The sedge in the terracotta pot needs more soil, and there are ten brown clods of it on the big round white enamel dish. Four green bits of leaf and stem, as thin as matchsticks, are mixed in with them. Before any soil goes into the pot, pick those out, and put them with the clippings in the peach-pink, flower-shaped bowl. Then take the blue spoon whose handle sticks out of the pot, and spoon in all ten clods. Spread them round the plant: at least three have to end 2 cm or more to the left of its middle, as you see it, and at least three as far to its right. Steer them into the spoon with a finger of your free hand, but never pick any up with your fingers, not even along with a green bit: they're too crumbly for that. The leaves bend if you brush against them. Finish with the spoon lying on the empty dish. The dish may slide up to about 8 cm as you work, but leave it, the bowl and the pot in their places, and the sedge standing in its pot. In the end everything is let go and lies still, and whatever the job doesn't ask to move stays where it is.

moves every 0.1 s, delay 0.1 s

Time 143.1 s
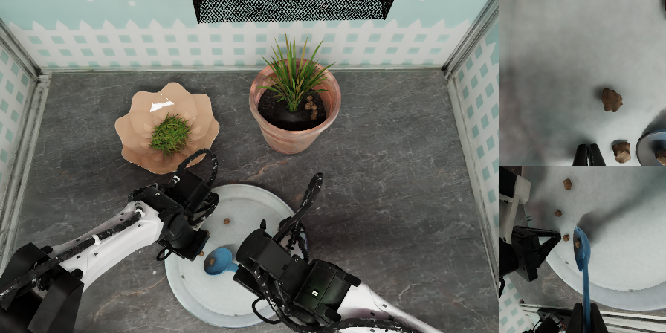C566 R495697284453585525574553459004 L465726301510599491587487452000

R501505500 L526501486
R502505500 L534501481
R501502500 L530497484
R499500501 L520494491
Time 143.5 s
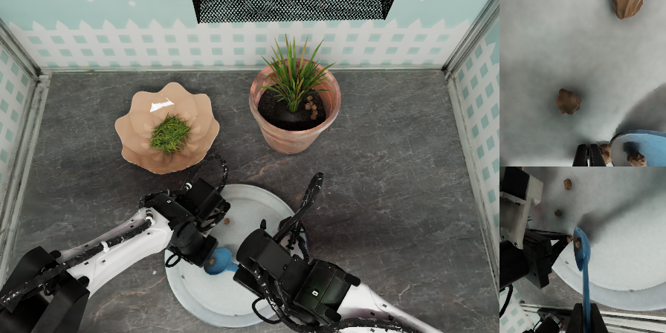C566 R495697284453584525574554459004 L470726298508599493587489451000

L518490492498498498500
L520487492498500497500
L520484493498501496500
L520483493498501495500
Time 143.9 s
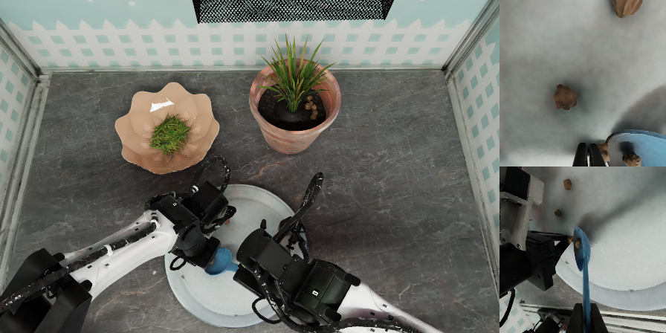C566 R495697284453585525574553458004 L470725297506600493588492454000

L519482493498501495500
L518481493498502495500
R501494500 L510479497499501496500
R503488499 L500477503
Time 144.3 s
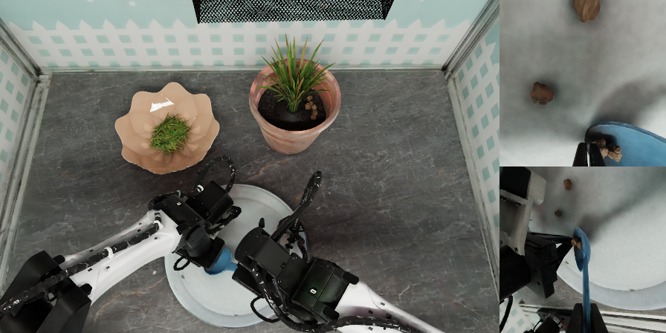C566 R495697284454585524574552458004 L474722296508599490587488452000

R503480499 L487476510
R502474499 L479474516
R503477512 L482481529502500497500
R506484524 L492488536503502497500
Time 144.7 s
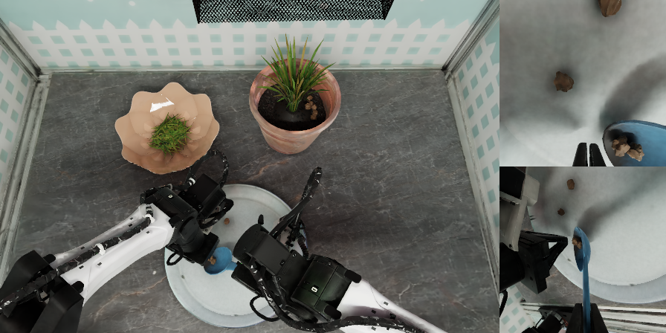C566 R495691286454585525573552457004 L467719301509599490588487455000

R506492521 L502492528503503498500
R504495519501497499497 L504501525501503499500
R502493515501495500497 L503504522
R500490518502495501497 L502502526
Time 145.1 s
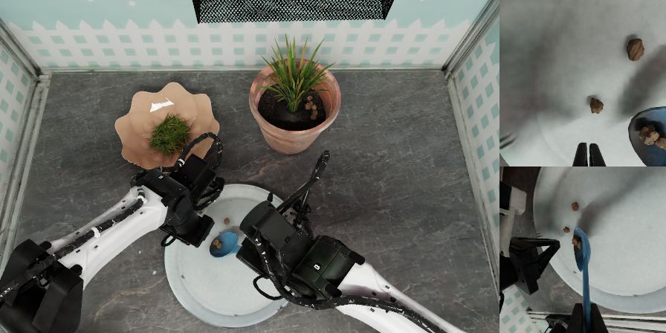C566 R497692293456586524573550455004 L468720308510599491587487453000

R501490515502496501497 L502499521
R499497506502496501497 L502501512
R498502500502496501497 L503504505
R498505498502496501497 L503506503
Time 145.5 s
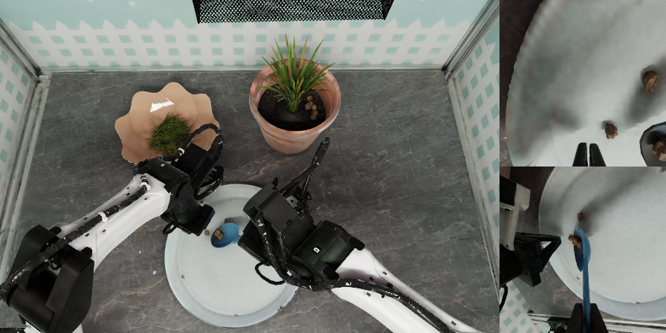C566 R498691297456586525574551455004 L467721313510599491587487453000

R498505499502497501497 L503505503
R498506499502497501497 L502506502
R498506500502497502497 L502507501
R498508499502497502497 L501510500
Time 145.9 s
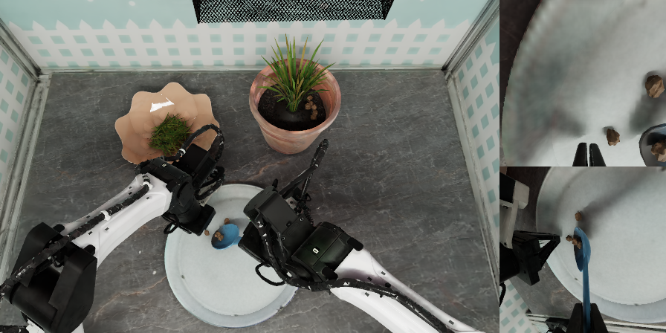C566 R498694297456586524574550456004 L468723313510599491587487452000

R498509499502497501497 L501511500
R497505500502498502497 L501509500
R497502501502498502497 L501505500
R497500501502498502497 L501502501
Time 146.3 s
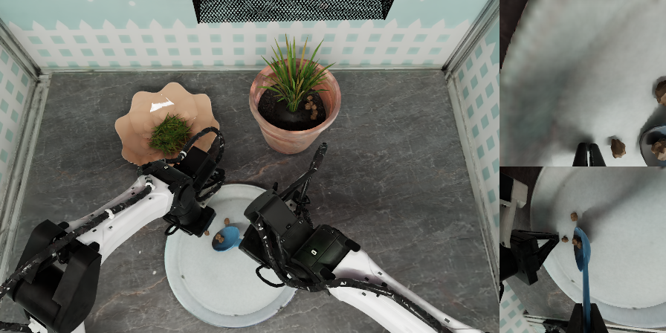C566 R498696296456586524574550456004 L468725313510599491587487452000

R498500500502498501497
R498500500502498501497
R499500499502498501497
hold
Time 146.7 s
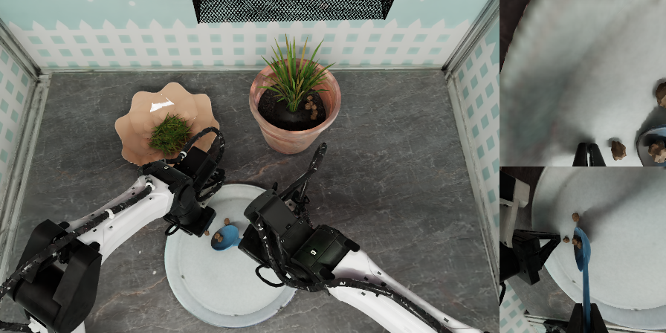C566 R498696297455586525574551456004 L468725313510599491587487452000

R499498499
R499497499
R499497499
R500497499
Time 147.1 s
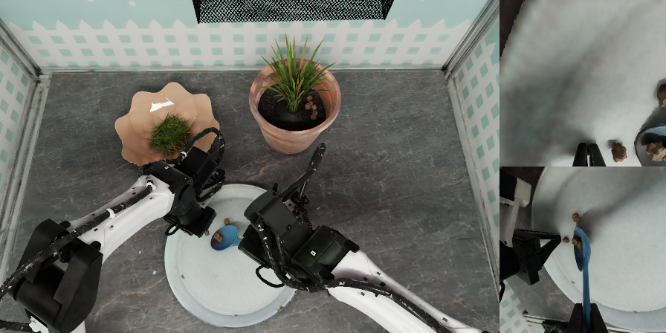C566 R497697297455586525574551457004 L468726313510599491587487452000

R500497499
R500497499
R500497500
hold
hold
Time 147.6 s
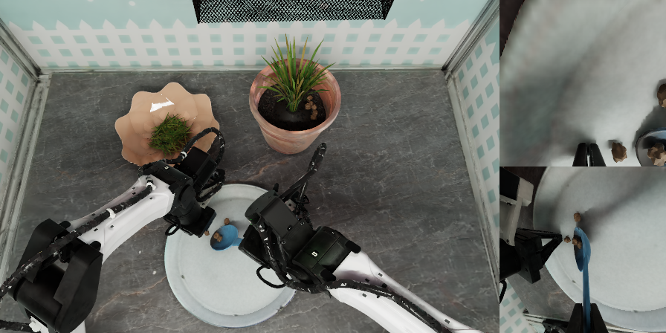C566 R497696297454585525574552458004 L468726313510599491587487452000

hold
R502504499 L499501501
R504509499 L497501501
R503509499 L497501501
R501506500 L497501501
R501505501 L512502493
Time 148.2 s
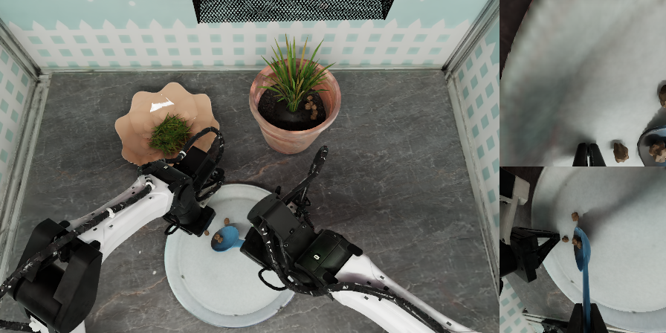C566 R498697296454585526574553458004 L467726314510599491587486452000

R501504501 L526502486
R501504500 L534502482
R500502501 L531498483
R499500502 L521493490
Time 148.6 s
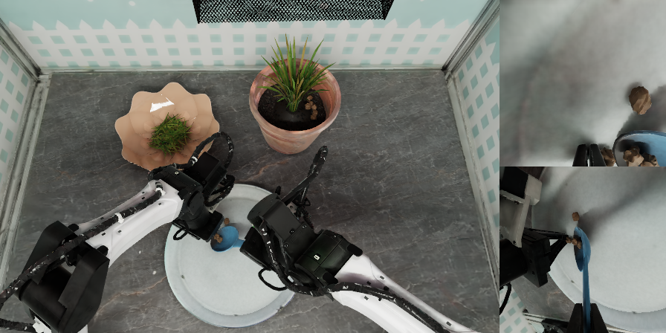C566 R498697296454585526574553459004 L474726310509599492586488451000

L514490494
L515487494
L515485494
L512485494
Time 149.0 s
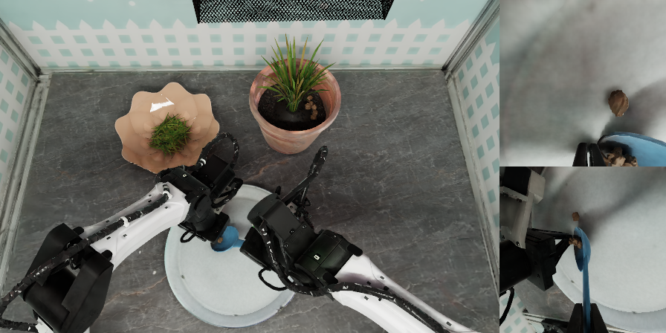C566 R498697296454585526574553459004 L476724310509599492587489452000

L509484494
L508482495
R501494500 L502480499
R502489499 L496477502
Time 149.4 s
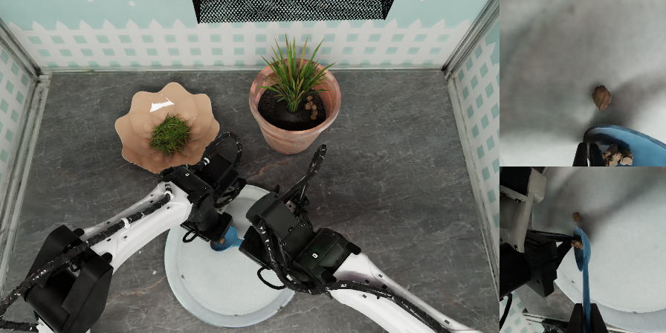C566 R497697296454585525574552458004 L477722309509599491587487452000

R502481499 L486476508
R502476499 L477475513
R512480507 L487481521
R524488513 L504486525503501498500
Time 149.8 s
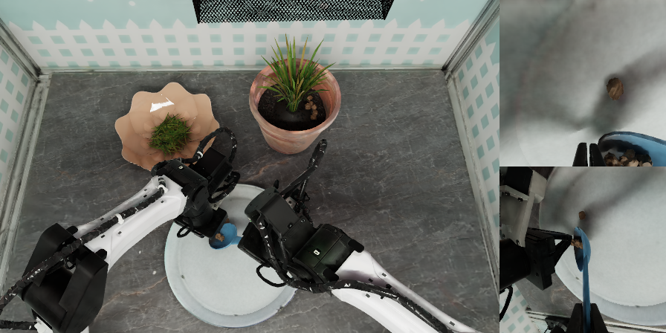C566 R497691297454585525574553458004 L472720312509599489588487454000

R531495516 L519493525503502498500
R528495513 L521504519
R519493508500496501497 L516509510498502502500
R510492502501495502497 L511504503
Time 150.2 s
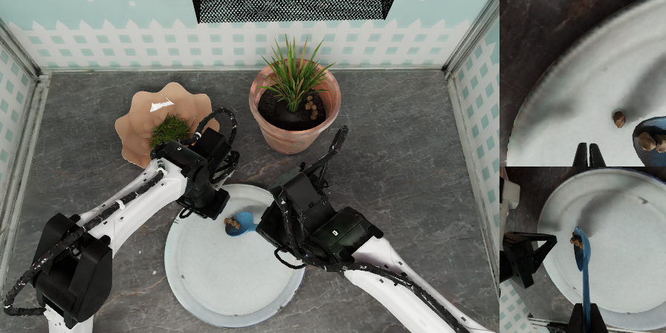C566 R508691304456586525574551455004 L477720322511599491588486454000

R503496499501496502497 L507502500
R499502496501497502497 L504503497
R499505496 L503506497
R500506496 L502506497
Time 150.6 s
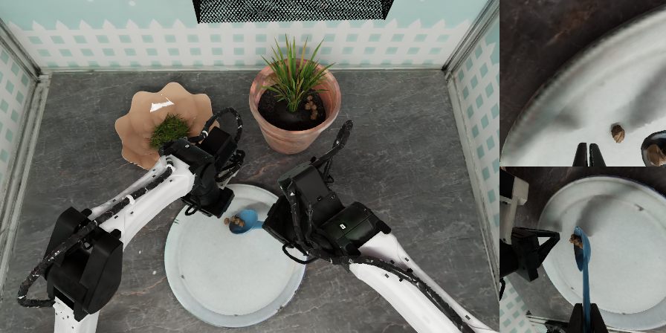C566 R508691305455586524574551457004 L478721322511599491587486453000

R500507497 L502509496
R499507498 L501511495
R499508498 L501512495
R499509498 L501513495
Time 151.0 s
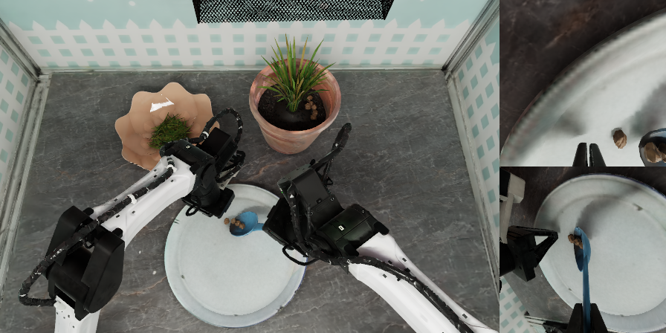C566 R508694304455586524574551457004 L478723322511599491587486453000

R499507498 L502510495
R499504498 L502507496
R499502498 L501505496
R499502498 L501504496
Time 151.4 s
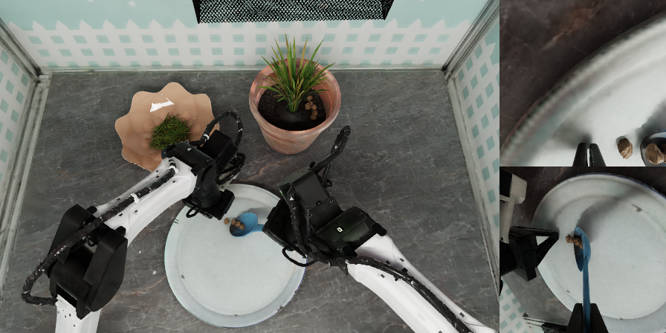C566 R508695304455586524574551457004 L478724322511599491587486453000

R499502497 L501504495
R500502497 L501504495
R500501497 L501503495
R499498498 L501502497
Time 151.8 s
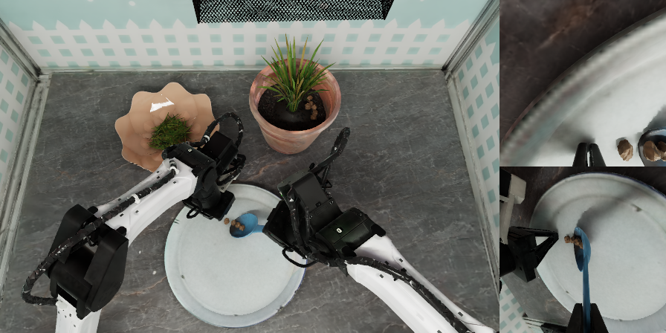C566 R508697304455586524574551457004 L478725321510599491587486453000

R499497499
R499497500
hold
hold
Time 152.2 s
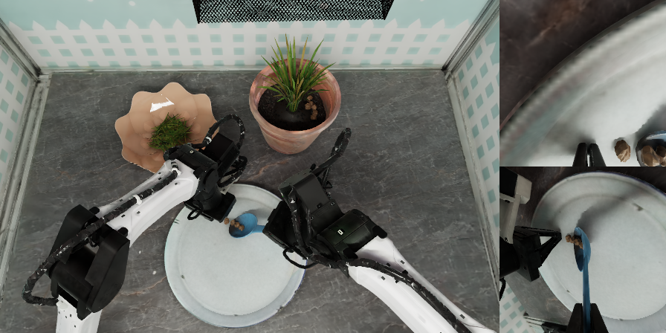C566 R508696304454585525574552457004 L478725321510599490587486452000

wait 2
R502505499 L498500499
R503510499 L496501498
R503510498 L497501499
R501507500 L498499500
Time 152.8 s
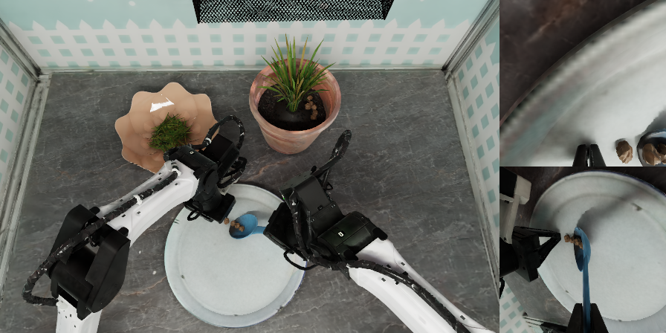C566 R508697303453585525574553458004 L478726321510599490587487452000

R501506500 L511500493
R501505500 L524500486
R501505500 L535500480
R500503500 L531496482
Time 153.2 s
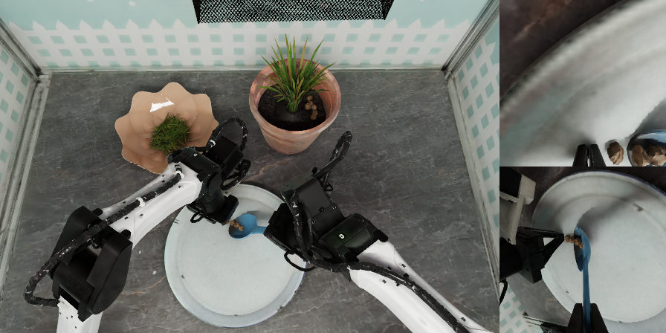C566 R508697303453584526574554459004 L484726317508599492587489451000

R499500501 L521493490
L517489493498498497500
L519486493498500496500
L519483493498501495500
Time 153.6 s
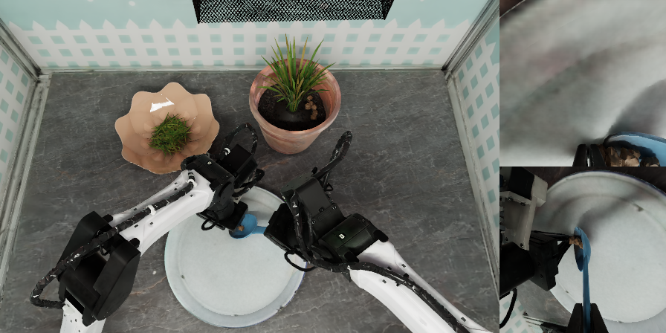C566 R508697303453584525574554459004 L484725316505600493588492453000

L519482494499501494500
L516482495498501495500
L510481497499500496500
R501495500 L503477503500500496500
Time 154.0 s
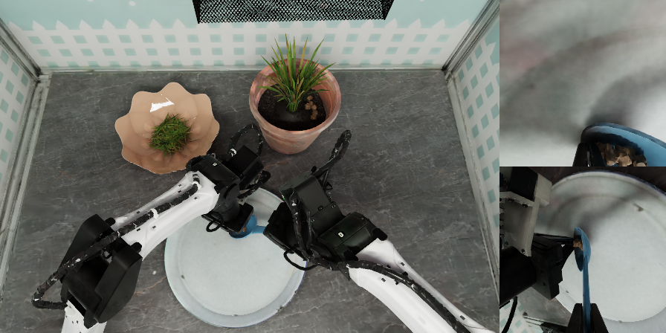C566 R508697304453585525574553458004 L488723315507599491587489452000

R503489499 L496477505500500497500
R503481499 L485474512500500497500
R502476499 L476472519501500496500
R504482495502502502497 L466471511503499497500
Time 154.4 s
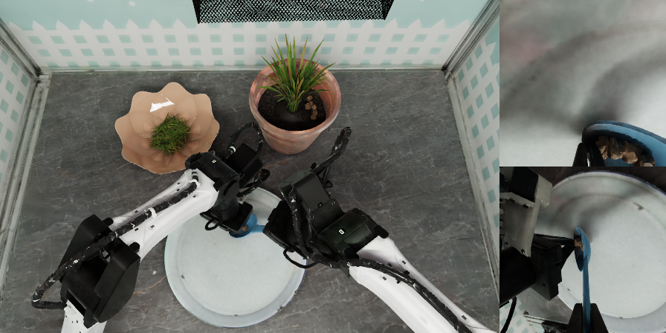C566 R508693304454585524574552458004 L483721317508599489588488453000

R507489491504504505497 L461470497506498498500
R509495488504505505497 L467469486507499498500
R509498487505507507497 L470468485510499498500
R506498491507508508497 L470472489511498498500
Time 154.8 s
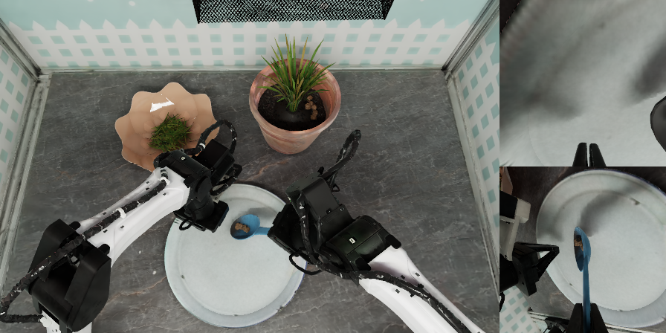C566 R510691300452583527571555457004 L473717311507599490589489456000

R505499493507508508497 L470478489510498499500
R503497494508508509497 L466478490510497499500
R502496495509509510497 L465478490510496500500
R502497496509508509497 L467479491510497500500
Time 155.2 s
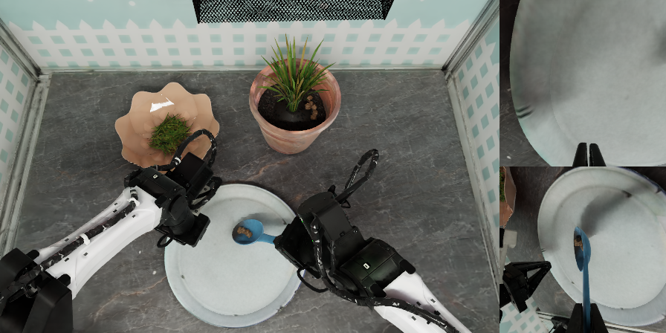C566 R512693296448579533565562455004 L462713304507600495590492458000

R501496497509508509497 L470480493510497500500
R501496499509508509497 L474483495509497500500
R501497500508508508497 L477485495508498500500
R501496501507507507497 L481486497508498500500
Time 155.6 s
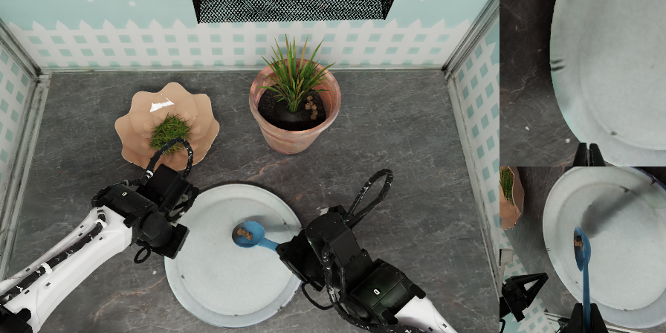C566 R513694293445573540558568455004 L453710299505600500592495461000

R500495503507506506497 L485487499507499500500
R500496502507506506497 L487488501507499500500
R500498501507506506497 L488489502507498500500
R500498501507506506497 L488489501507498500500
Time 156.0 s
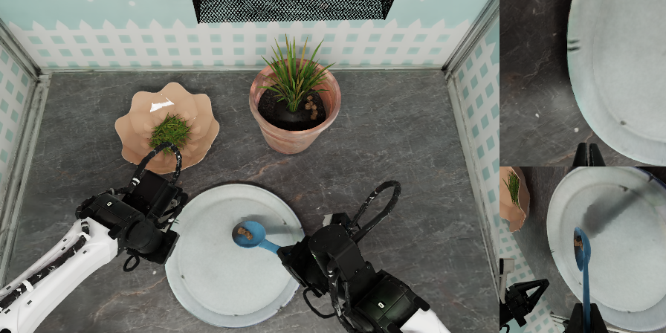C566 R513694292444571544554571455004 L450709298505600503592497462000

R500498502507506507497 L489489501507498500500
R500497502507506507497 L489489502507498500500
R500496502507506507497 L490489502507498500500
R499494504506505505497 L492490504506498500500
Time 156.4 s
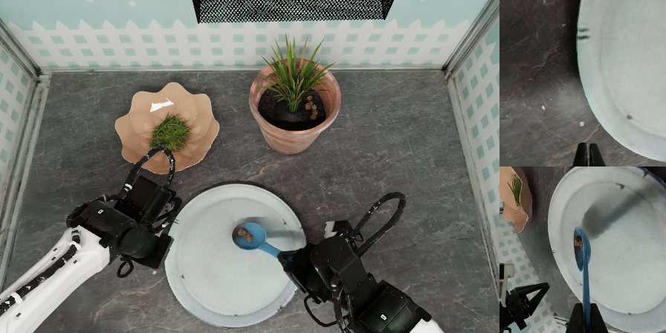C566 R514696290443567548550574455004 L447708296504600505593498463000

R499494505505504504497 L495491505506498500500
R500494506505504504497 L496492506505498500500
R500495505504503503497 L496492505505499500500
R500495505504503503497 L497492505504499499500
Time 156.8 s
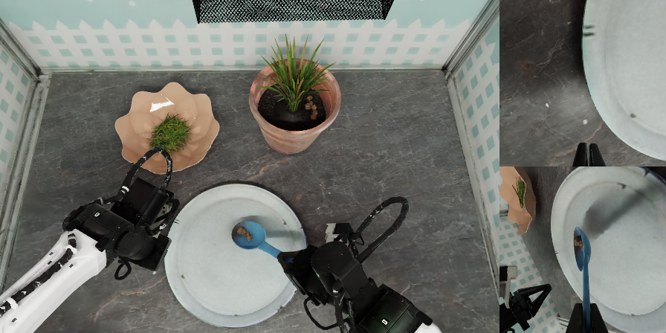C566 R514695290443566549549575455004 L447708296503600506593499463000

R500495505504502503497 L497492505504499499500
R500496504504502502497 L498493505504499499500
R500497502503501502497 L499495504503499499500
R499498502 L500497503
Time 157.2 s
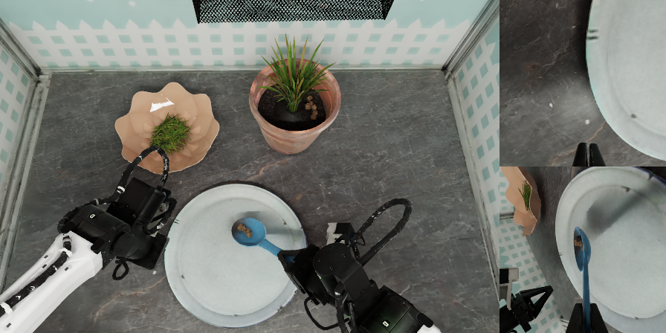C566 R514694291443563552547577457004 L446706297504599510593500464000

L500499501
hold
hold
hold
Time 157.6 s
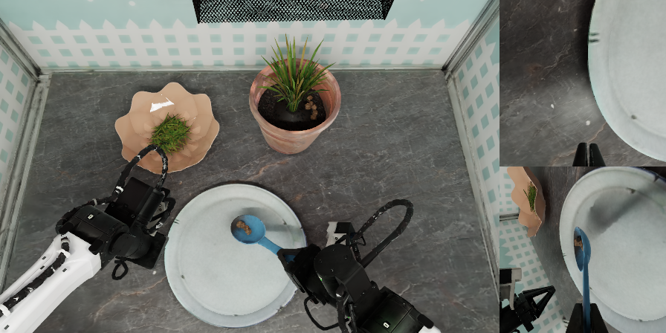C566 R513694292442562553545578458004 L446706297504599510593500464000

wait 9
R501488502501500497497
R501476505502500495497
R502454511504500494497
R503436517506499493497
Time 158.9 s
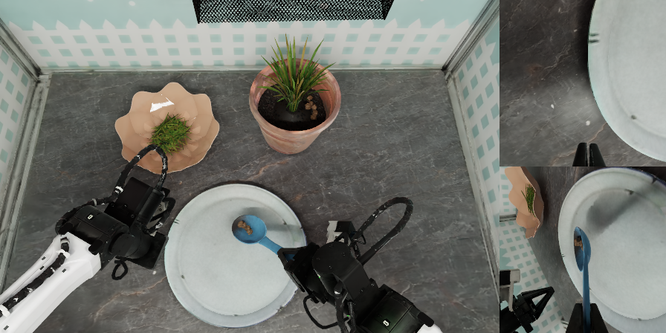C566 R513686294444563554547578459004 L446706297504599510593500464000

R508433522506499492497
R514439525505500490497
R519452529503499488497
R520459532502498488497
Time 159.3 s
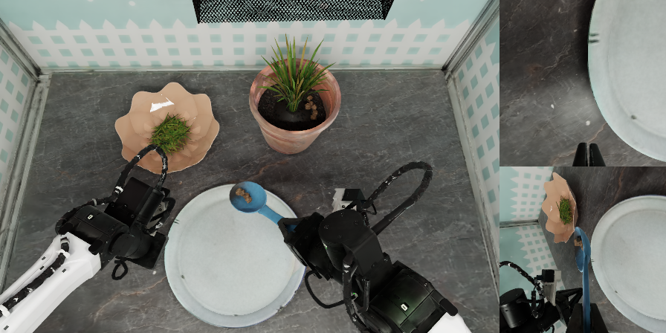C566 R514666303448561560550579463004 L446706297504599510593500464000

R519470533501497489497
R517477531501495491497
R514484526501494492497
R513487528502494493497
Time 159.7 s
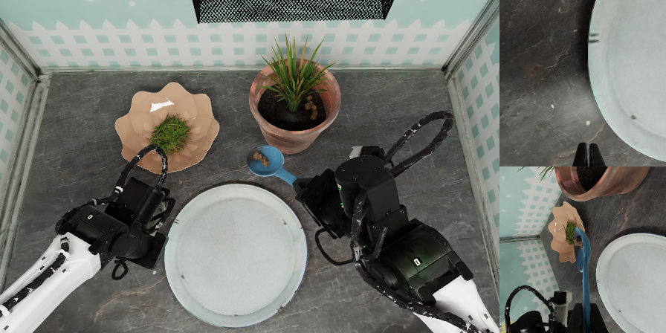C566 R521658317455564562556574463004 L446706297504599510593500464000

R512488531503494494497
R511488532503495495497
R512490534504495495497
R512491535504495495497
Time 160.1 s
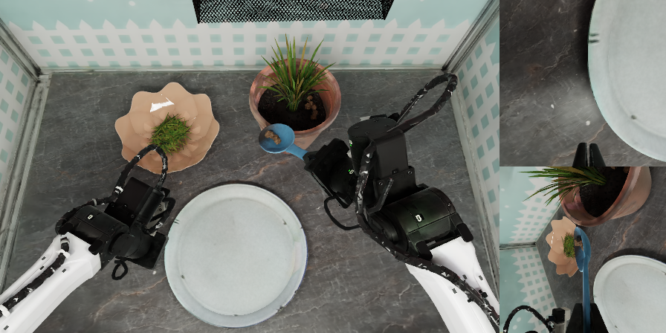C566 R525656328458566562561571465004 L446706297504599510593500464000

R512492534504495496497
R510492531505496496497
R507493526504496497497
R505491522505496497497
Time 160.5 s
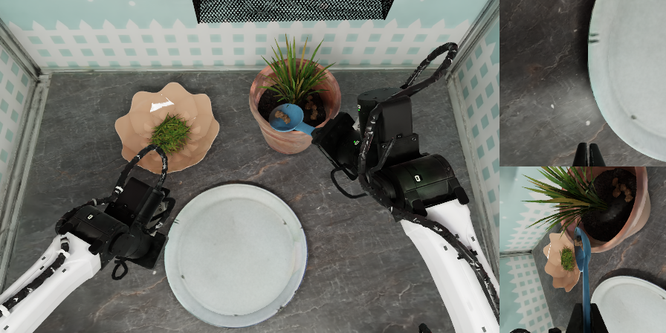C566 R529658340461567563565569467004 L446706297504599510593500464000

R505489520505496498497
R505489516505496499497
R503489511504497500497
R501489509504497499497
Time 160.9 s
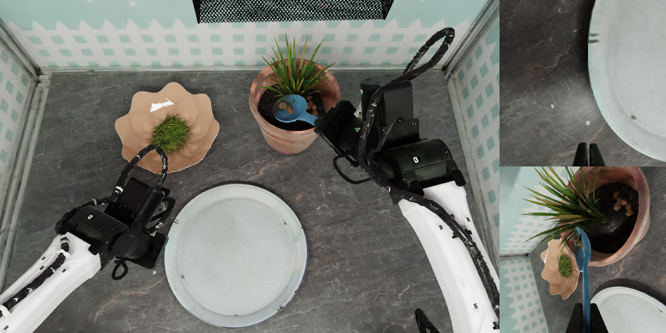C566 R531658344462567563567567468004 L446706297504599510593500464000

R500489510505497499497
R501489511505497499497
R502490512505498498497
R503490513505498498497
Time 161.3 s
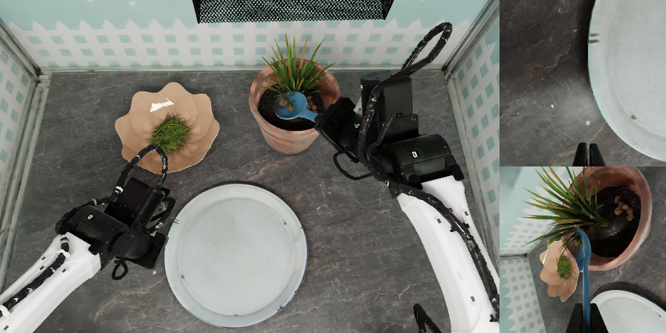C566 R531658346462568563568567470004 L446706297504599510593500464000

R503489512506499499497
R504488510505499499497
R504488507505499500497
R503489506504499500497
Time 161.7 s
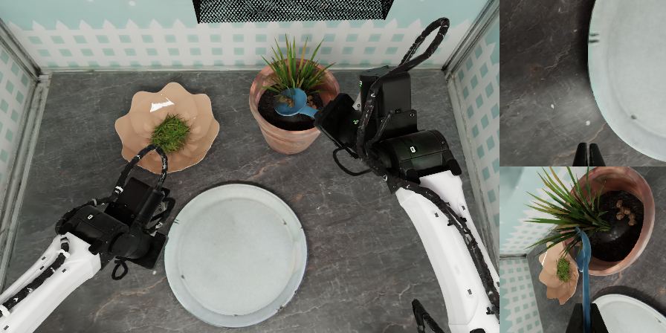C566 R531658348462567564569566471004 L446706297504599510593500464000

R503489505504500500497
R502490505504500500497
R502489505504499500497
R502490504503499500497
R501492504
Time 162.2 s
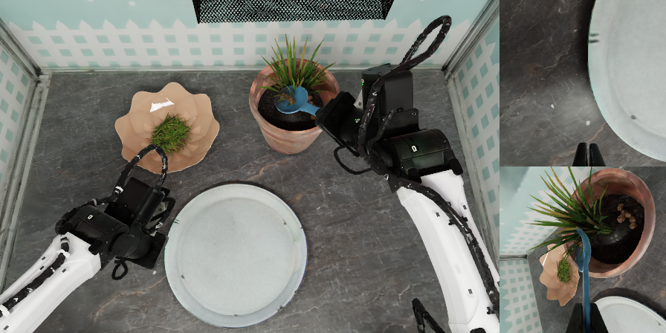C566 R532656349462565566569567473004 L446706297504599510593500464000

R500497501
hold
R499503499
R499502499
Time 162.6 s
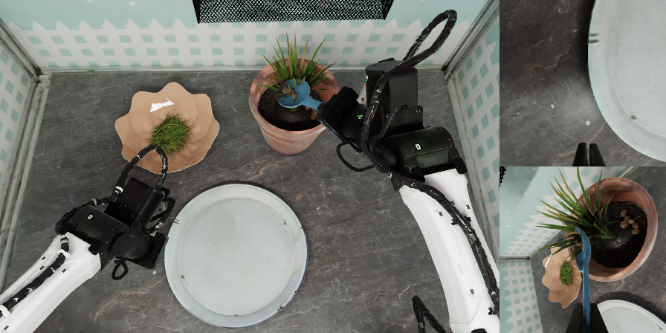C566 R532655349462565566570567474004 L446706297504599510593500464000

R499502499
R499502499
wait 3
R497507497503498496497
R493513496507496491497
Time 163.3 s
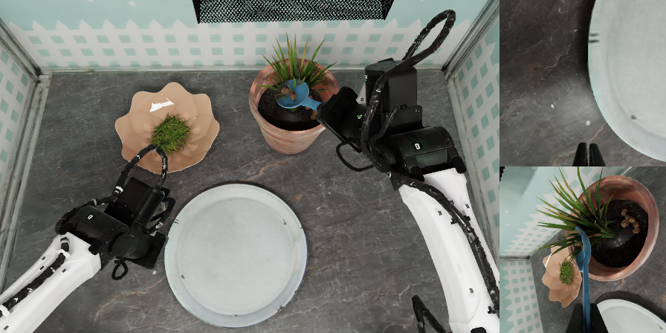C566 R531655349462565566570567475004 L446706297504599510593500464000

R491518495510494487497
R490513493513493485497
R490502495517493485497
R493496497518495486497
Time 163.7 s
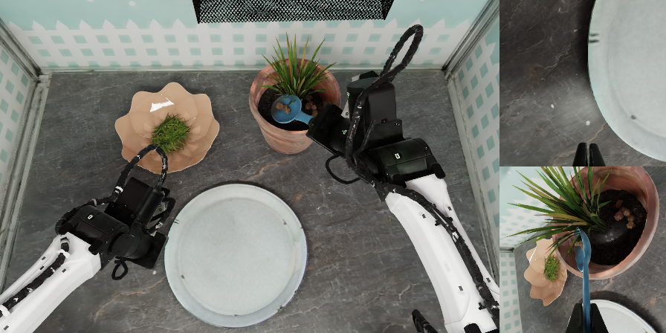C566 R528666347464567565579558483004 L446706297504599510593500464000

R496493499516496489497
R497494500515497490497
R499494500513498491497
R498495499512498491497
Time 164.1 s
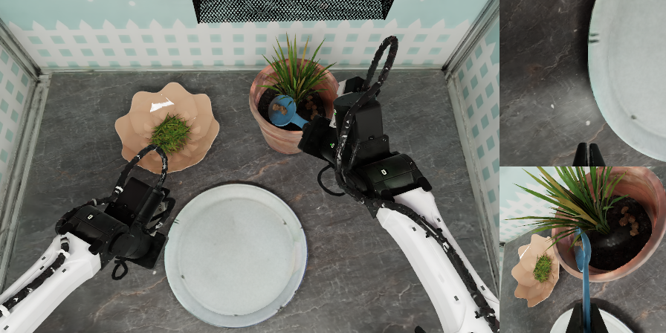C566 R526669347467564570586550494004 L446706297504599510593500464000

R497494498512498492497
R498494498513497491497
R498494497514496489497
R499492499513497491497
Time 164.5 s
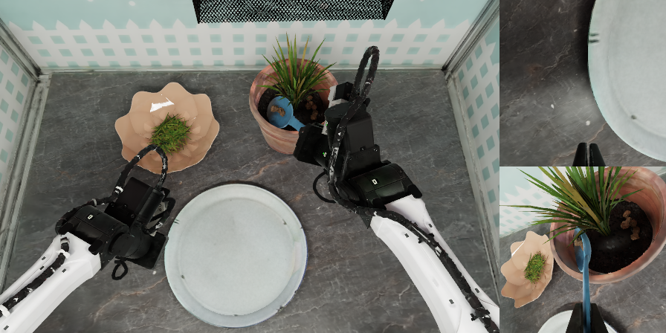C566 R524671346469561573591542502004 L446706297504599510593500464000

R500489499515490483497
R501487500516484475497
R502487499518479469497
R501488498518476466497
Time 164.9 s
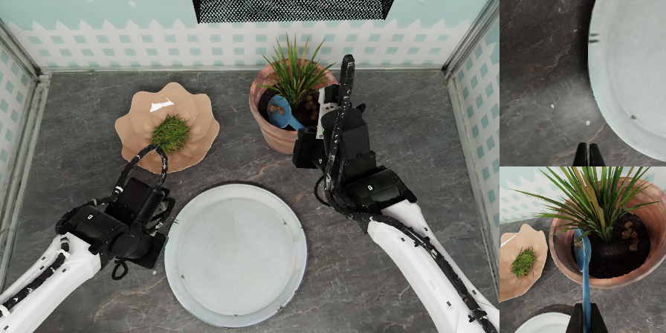C566 R524672346470560574595525518004 L446706297504599510593500464000

R501488497518475465497
R501489497518475464497
R501489497518475464497
R501490497518475464497
